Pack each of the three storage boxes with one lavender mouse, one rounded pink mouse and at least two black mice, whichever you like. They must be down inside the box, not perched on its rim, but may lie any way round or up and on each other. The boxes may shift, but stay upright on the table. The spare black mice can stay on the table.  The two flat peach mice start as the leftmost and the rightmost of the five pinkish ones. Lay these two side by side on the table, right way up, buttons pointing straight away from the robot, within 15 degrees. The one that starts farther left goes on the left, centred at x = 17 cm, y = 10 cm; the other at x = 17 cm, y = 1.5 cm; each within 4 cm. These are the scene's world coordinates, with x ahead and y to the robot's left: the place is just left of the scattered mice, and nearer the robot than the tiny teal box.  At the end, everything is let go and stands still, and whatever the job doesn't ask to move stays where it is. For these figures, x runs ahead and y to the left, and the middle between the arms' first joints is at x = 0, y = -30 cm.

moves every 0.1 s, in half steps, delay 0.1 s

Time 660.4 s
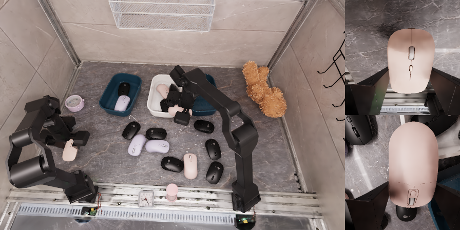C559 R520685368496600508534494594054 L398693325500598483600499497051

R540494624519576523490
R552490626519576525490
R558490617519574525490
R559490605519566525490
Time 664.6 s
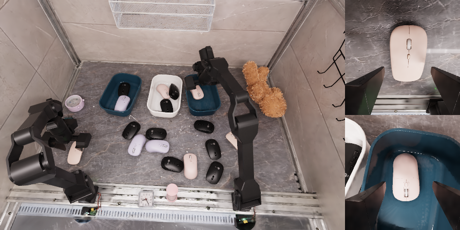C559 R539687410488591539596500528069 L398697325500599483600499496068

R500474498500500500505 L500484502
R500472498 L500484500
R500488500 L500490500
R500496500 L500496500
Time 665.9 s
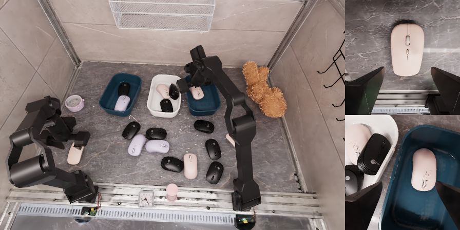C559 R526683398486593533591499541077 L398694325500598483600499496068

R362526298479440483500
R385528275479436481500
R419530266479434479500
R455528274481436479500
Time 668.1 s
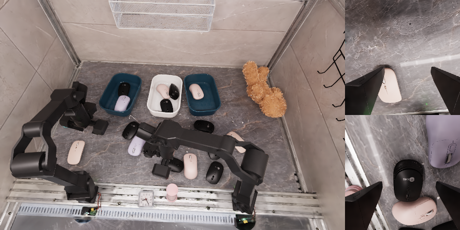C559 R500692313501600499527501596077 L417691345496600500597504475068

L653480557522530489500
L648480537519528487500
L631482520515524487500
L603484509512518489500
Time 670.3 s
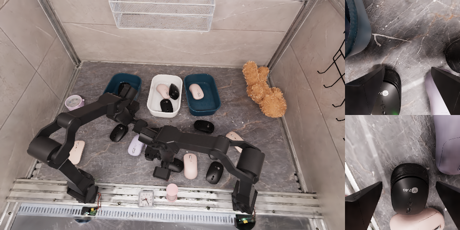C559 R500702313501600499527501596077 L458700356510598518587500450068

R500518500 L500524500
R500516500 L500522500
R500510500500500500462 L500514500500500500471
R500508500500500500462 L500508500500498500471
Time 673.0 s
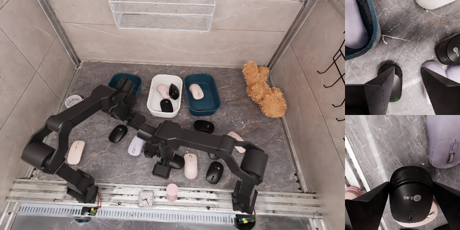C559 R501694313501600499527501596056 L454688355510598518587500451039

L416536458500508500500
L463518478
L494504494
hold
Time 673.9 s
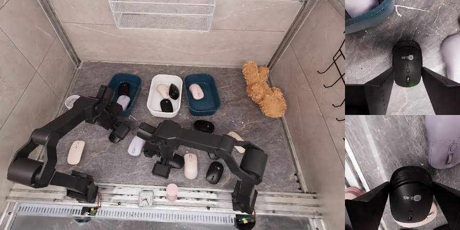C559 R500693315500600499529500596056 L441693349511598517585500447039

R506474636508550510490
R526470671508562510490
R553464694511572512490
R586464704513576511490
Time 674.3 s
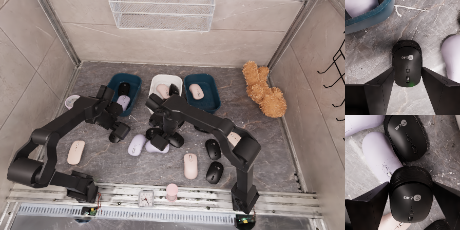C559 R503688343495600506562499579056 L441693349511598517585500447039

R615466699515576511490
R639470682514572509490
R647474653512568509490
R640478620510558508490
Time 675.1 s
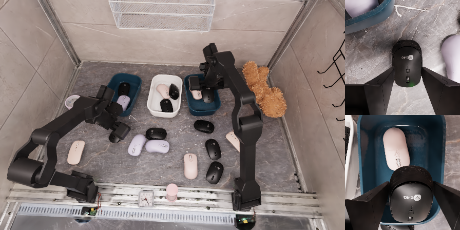C559 R546680397497597525599500511056 L441693349511598517585500447039

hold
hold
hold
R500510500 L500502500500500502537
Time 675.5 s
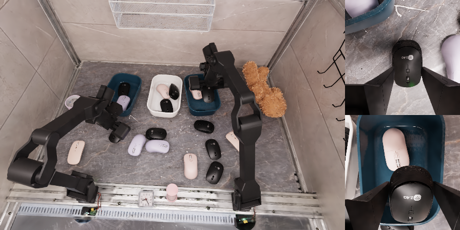C559 R546680397497597525599500511056 L441693349511598517585500447039

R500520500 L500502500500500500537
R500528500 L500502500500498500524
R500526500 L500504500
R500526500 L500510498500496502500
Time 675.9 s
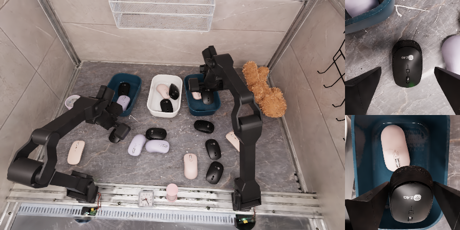C559 R546684397497597524599500511056 L441693349511598517585500447078

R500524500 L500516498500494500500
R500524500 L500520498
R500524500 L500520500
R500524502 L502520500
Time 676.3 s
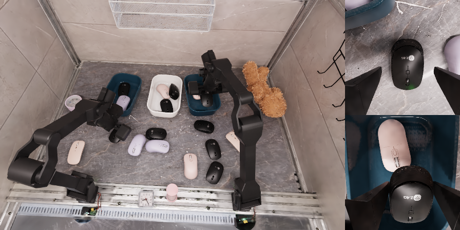C559 R546689397497597524599500511056 L441696348510598518586500449077

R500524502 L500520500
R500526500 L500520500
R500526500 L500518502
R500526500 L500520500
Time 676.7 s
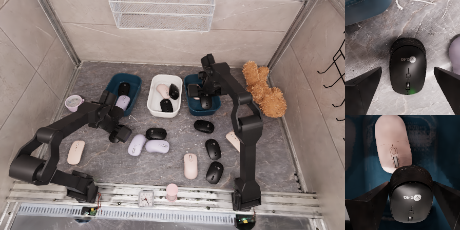C559 R546694397497597525599500511056 L441700348510598518586500449077

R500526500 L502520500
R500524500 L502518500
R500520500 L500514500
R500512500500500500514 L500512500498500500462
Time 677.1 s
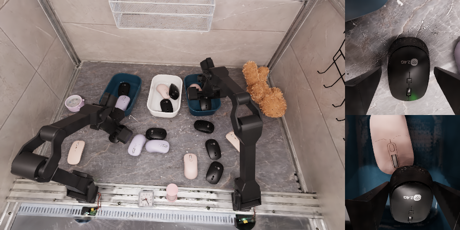C559 R546699397497597525599500511056 L441704348511598518586500449077

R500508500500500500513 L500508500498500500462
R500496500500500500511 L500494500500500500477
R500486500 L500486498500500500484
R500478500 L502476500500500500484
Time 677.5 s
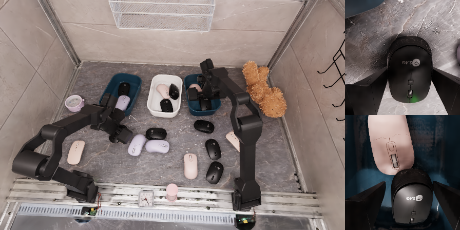C559 R546699397497597525599500511067 L441704348510598517586500449056

R500474500 L500472502500500500484
R500470500 L500470500
R500470500 L500470500
R500472500 L502470500
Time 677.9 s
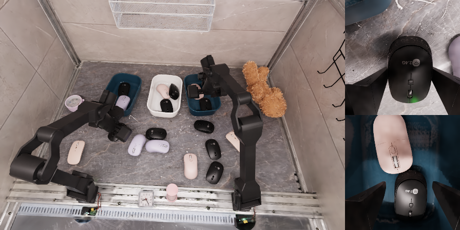C559 R546694397497597525599500511067 L441699348510598517586500449056

R500472498 L500470502
R500472498500500500509 L500468502
R500472500500500500509 L500468500
R500472500 L500470500
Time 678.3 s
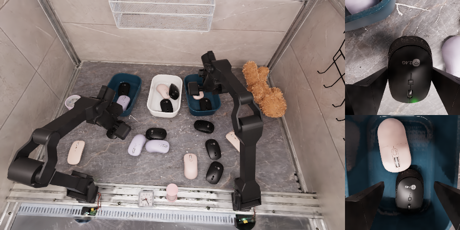C559 R546689397497597525599500511075 L442693348510598517586500449056

R500472498 L500470500
R500484500 L500482502
R500494500 L500494502
hold
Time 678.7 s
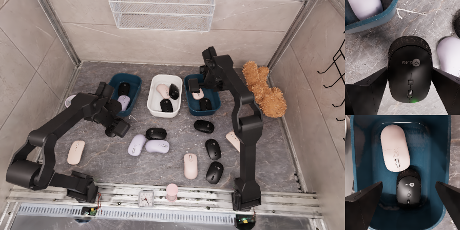C559 R546684397497597525599500511076 L441688348510598517586500449056

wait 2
L502498504
L503492518502496500490
L506484540504494500490
L509478558504492498490
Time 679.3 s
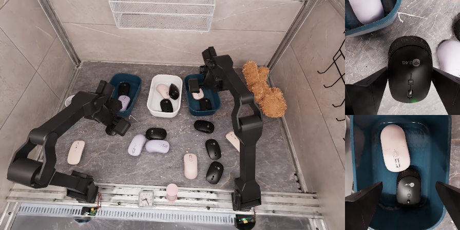C559 R546684397497597525599500511076 L442687351510598518587500450056

L511474574504490498490
L512472588504490498490
L513474600506488498490
L513478606506486498490
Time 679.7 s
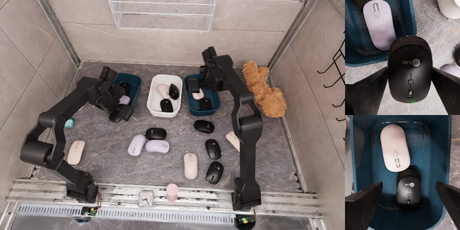C559 R546685397497597525599500511076 L444683366511597521590500456056

L513482608506486498490
L511490608506486498490
L509496604506486498490
L505500598506486498490
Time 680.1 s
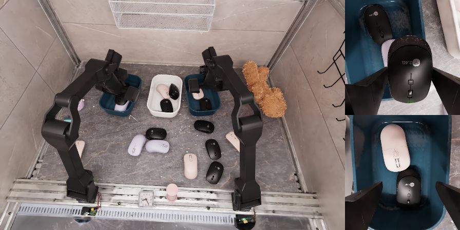C559 R546685397497597525599500511076 L447680388510596526594500465056

L502504590506486498490
L502510580506488498490
L501514566504490498490
L500512552504492498490
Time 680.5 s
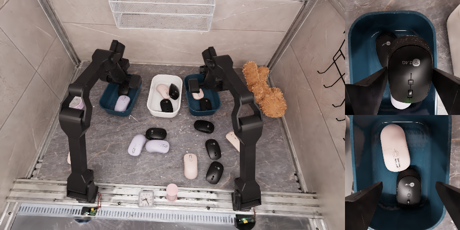C559 R546685397497597525599500511076 L448682405509595531596500473056

L502510538502494498490
L501506522
L498502508
hold
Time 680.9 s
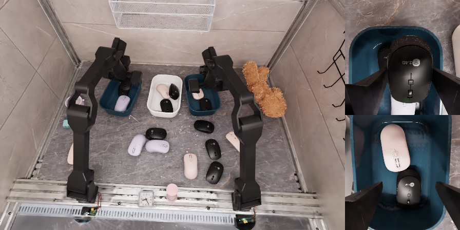C559 R546685397497597525599500511076 L448684412508594532597499476056

hold
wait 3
R508500496500498500500
R525500477496494496500
R548502454489486488500
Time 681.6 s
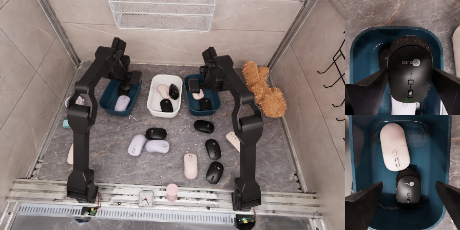C559 R547685396498597524599500512076 L447684412508594532597499476056

R567504429483478485500
R582506406479474485500
R587508388475472485500
R584510374473468485500
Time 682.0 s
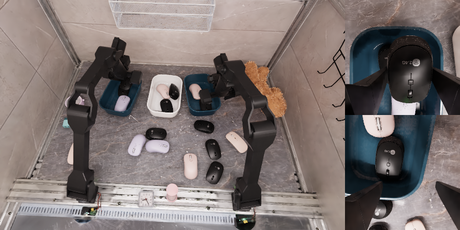C559 R561685381503599512596494527076 L447684412508594532597499476056

R578514366471468487500
R568516365472468491500
R554516371472470495500
R541516388476474499500
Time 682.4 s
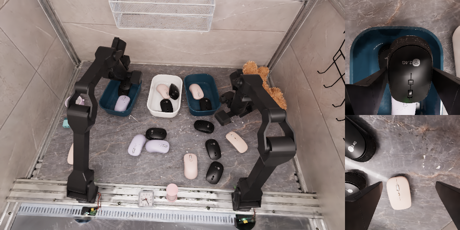C559 R576687355509599495587495549076 L447684412508594532597499476056

R528512413482480501500
R516508447490488500500
R505502480
R502500496
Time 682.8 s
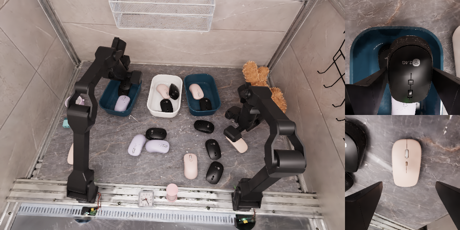C559 R581689340510598485581501559076 L447684412508594532597499476056

hold
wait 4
R500510498 L500512500
R498520498500502500500 L500520500
R498524500 L500526500
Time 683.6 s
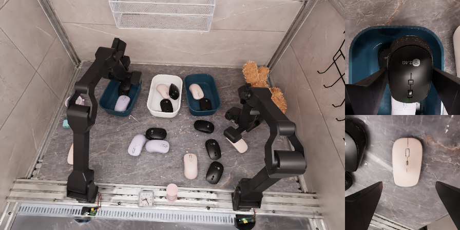C559 R581690339510598485581500559076 L447686412508594532597499476056

R500524500 L500524500
R500524500 L500524500
R500524500 L500524500
R500524500 L500526500
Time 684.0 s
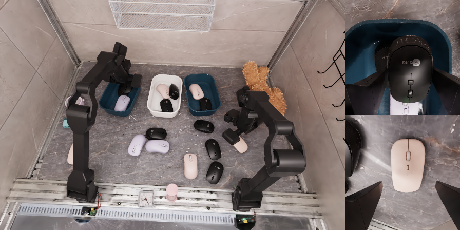C559 R581695339510598485581500559076 L447691412508594532597499476056

R500524502 L500524502
R500524500 L500522502
R500524500 L500520502
R500524500 L500514500500498500514
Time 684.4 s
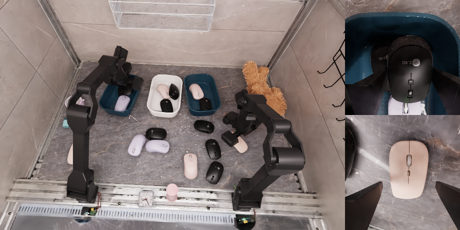C559 R581699339510598486581500559076 L447695412508594532597499476056

R500524500 L500508500500498500513
R500520500 L500496500500500500511
R500518500 L500488500
R500512500500502500463 L500478500
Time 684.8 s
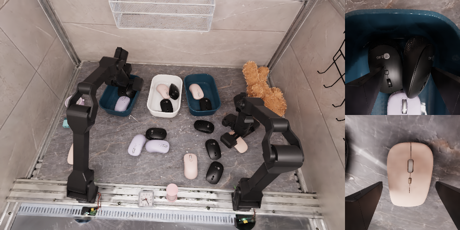C559 R581704339510598486581500559076 L447696412508594532597499477068

R500508500500502500463 L500474498
R500496500500500500478 L500474498
R500488500500500500489 L500474500
R500480500500500500489 L500474500
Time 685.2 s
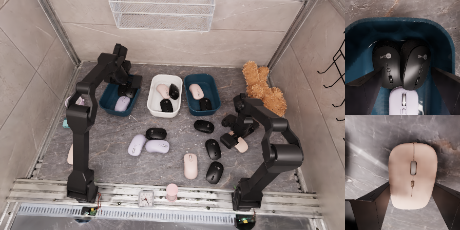C559 R581704339510598486581500558051 L447691412508594532597499477068

R500476500500500500489 L500474500
R500472502 L500476498
R500474500 L500474498
R500472500 L500476500500500502508
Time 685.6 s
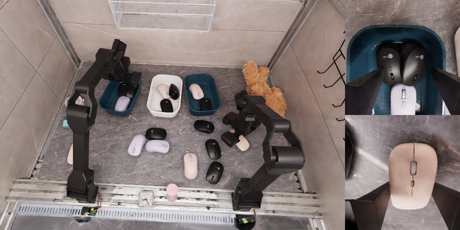C559 R581700340510598486581500558051 L447685412508594532597499477068

R500474500 L500474500500500500508
R500474502 L500476500500500500505
R500474502 L500474498
R500484500 L500486500
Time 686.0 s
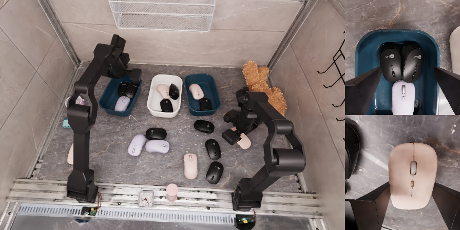C559 R581695340510598486581500558051 L447680412508594533597500477077

R500494500
hold
hold
hold
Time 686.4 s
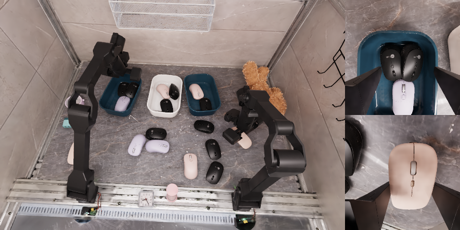C559 R581693339510598485581500558051 L447679412508594532597500477077

hold
L504502498500502500500
L514504493498508502500
L533504486498520504500
L551506480498532506500
L565510471496540508500
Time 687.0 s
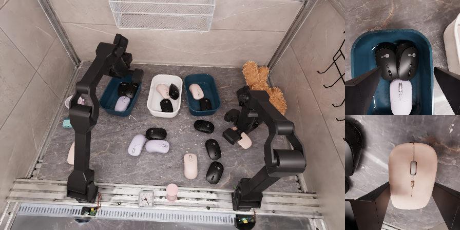C559 R581693339510598485581500558051 L452680410509595531595501469077

L576508462496548508500
L588510454496556510500
L597514443496564510500
L601512433496570510500
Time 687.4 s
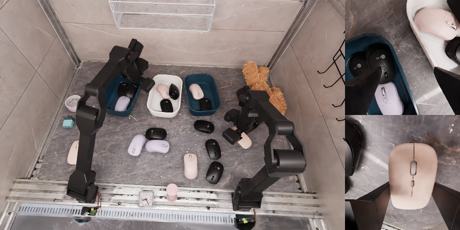C559 R581693339510598485581500558051 L468682402513596524578505437077

L605512423496576510500
L604514415497580512500
L604514405496584510500
L599514397496586508500
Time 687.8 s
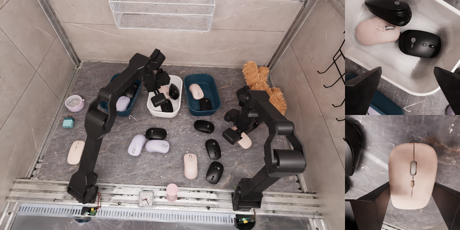C559 R581693339510598485581500558051 L488684386517598513534506406077

L593514390496588508500
L585512386498588508500
L579512382498588506500
L570512381496586504500
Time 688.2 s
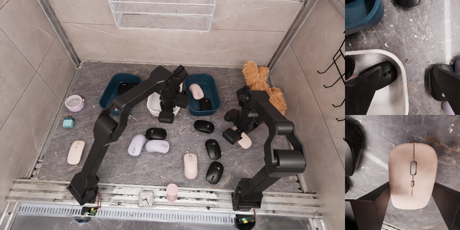C559 R581693339510598485581500558051 L506687364515599499474504404077

L561510381496584502500
L551508382496582502500
L543508386496578500500
L535506392496574500500
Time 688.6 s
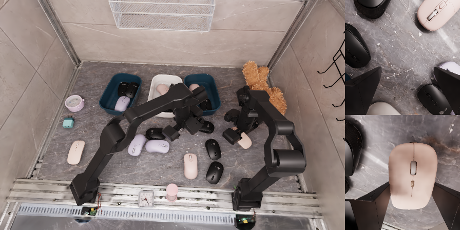C559 R581693339510598485581500558051 L518689340510599488425500434077

L525508399496568500500
L518506407496562500500
L514504421496554498500
L509502434496544498500
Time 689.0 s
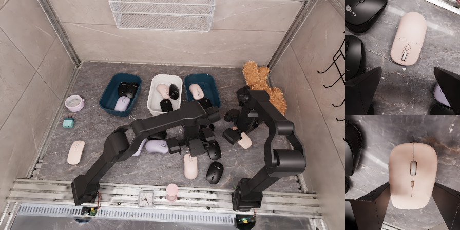C559 R581693339510598485581500558051 L523691321503598481403498475077

L506502448496536500500
L502502462498526500500
L503500478500516498500
L500500490
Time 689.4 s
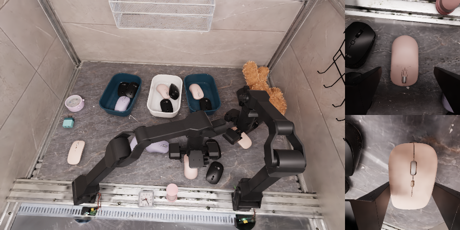C559 R581693339510598485581500558051 L524691311499598479400498498077

hold
hold
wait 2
L502508500
L502520500500498500500
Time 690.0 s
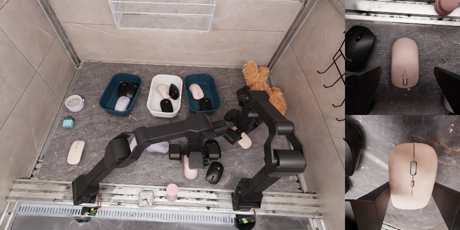C559 R581693339510598485581500558051 L524691311499598479400499499077

L502526500
L500526502
L500524502
L500526500
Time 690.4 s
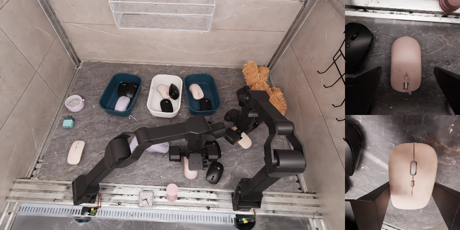C559 R581693339510598485581500558051 L524696311500598479400499499077

L502526500
L502526500
L500526500
L498526500
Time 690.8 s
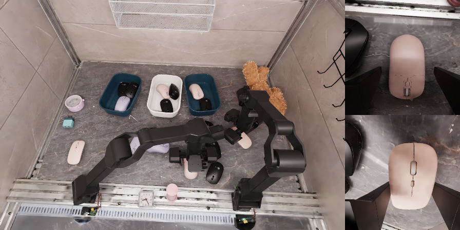C559 R581693339510598485581500558051 L524701311500598479400499499077

L500524500
L500522500
L500514500498500500462
L500508500498500500462
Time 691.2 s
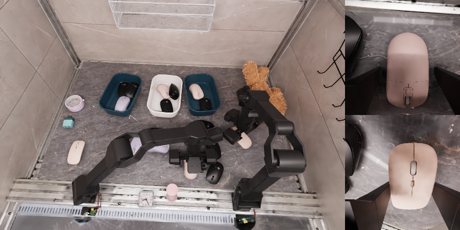C559 R581693339510598485581500558051 L524705311500598479400499499070

L500496500500500500477
L500486500500500500486
L498478500500500502486
L500470500500500500486
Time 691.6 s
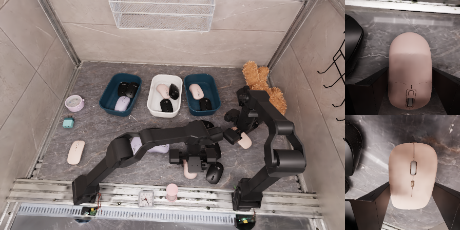C559 R581693339510598485581500558051 L525704311500598478400499498054

L500468500
L500470500
L498472500
L500472500
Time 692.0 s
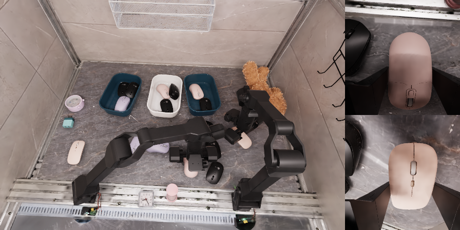C559 R581693339510598485581500558051 L525698311500598478400499498054

L500470498
L500470500
L500470500
L500470500
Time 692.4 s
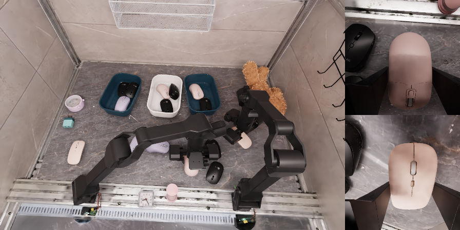C559 R581693339510598485581500558051 L525692311500598478400499498054

L500470500
L500472500
L500484500
L498494500
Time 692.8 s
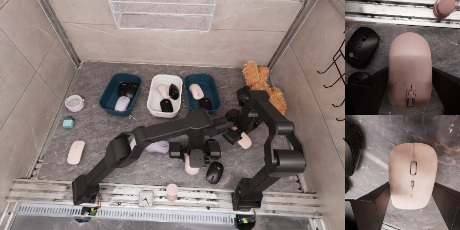C559 R581693339510598485581500558051 L525686311500598478400499498054

hold
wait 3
L500500504500496500490
L497500514502490502490
L492500532502480502490
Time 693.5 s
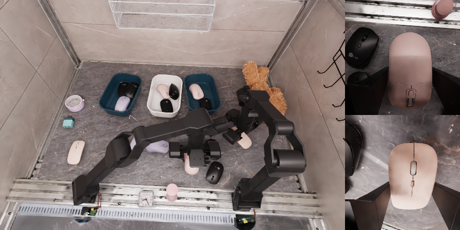C559 R581693339510598485581500558051 L524686311499598478400499497054

L486498551502466502490
L479498567502456502490
L472498579504448504490
L464498590504440504490
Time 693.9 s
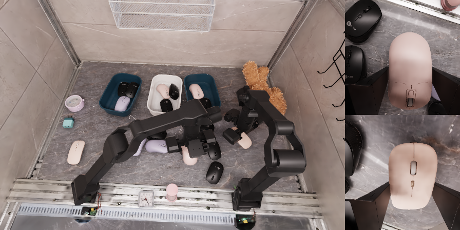C559 R581693339510598485581500558051 L521686322503598480404497473054

L457498598504432504490
L447498603502426502490
L435498607502420502490
L425496610502416504490
